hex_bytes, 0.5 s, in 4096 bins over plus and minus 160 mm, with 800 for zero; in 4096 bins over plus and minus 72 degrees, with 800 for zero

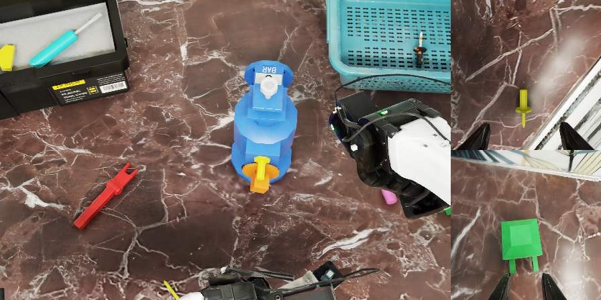R 310 764 280, 69 71 11, 17 -1 -99, 33. L 55 788 89, 22 97 14, 57 -1 -82, 71. Camera 857, -1 91 41, 100 1 0

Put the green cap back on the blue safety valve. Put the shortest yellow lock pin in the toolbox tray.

7FF7FE8028007FF800A2D8067F78008008057FA3AD
